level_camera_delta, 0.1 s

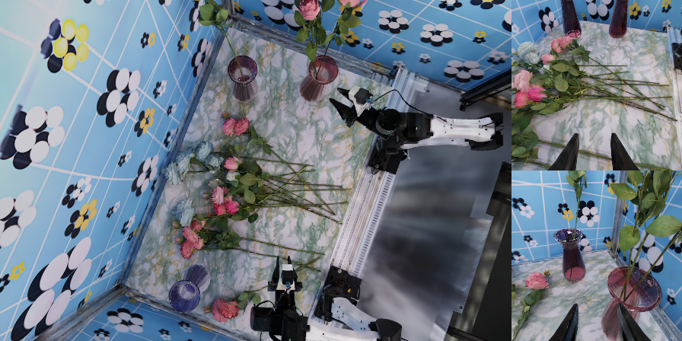R 247 927 286, -76 21 62, 63 -3 78, 35. L 87 990 -221, 1 47 88, 100 0 -2, 29. Camera 1210, 0 100 6, 100 0 0

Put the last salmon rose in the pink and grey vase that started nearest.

R498514458486485483501 L500500500500500500501
